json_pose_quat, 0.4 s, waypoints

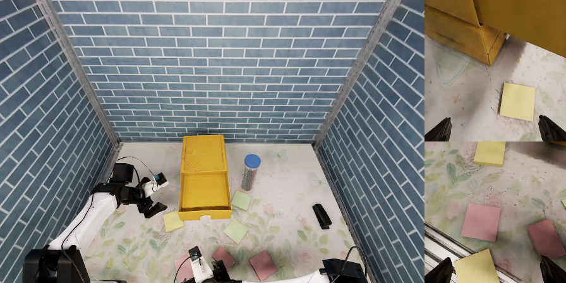R 75 41 117, 54 32 -78, 49 -87 -2, 93. L 322 218 146, 34 -53 -77, -86 -51 -3, 93. Camera -65 0 888, 68 1 -73, 2 -100 0
{"right": {"position": [0.075, 0.041, 0.117], "rotation": [0.091, -0.914, -0.235, -0.317], "gripper": 0.093}, "left": {"position": [0.322, 0.218, 0.146], "rotation": [0.154, 0.816, -0.470, 0.299], "gripper": 0.093}}

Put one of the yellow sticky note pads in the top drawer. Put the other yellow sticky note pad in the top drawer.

{"right": {"position": [0.051, 0.040, 0.100], "rotation": [0.082, -0.918, -0.302, -0.245]}, "left": {"position": [0.299, 0.211, 0.097], "rotation": [0.166, 0.800, -0.488, 0.307]}}
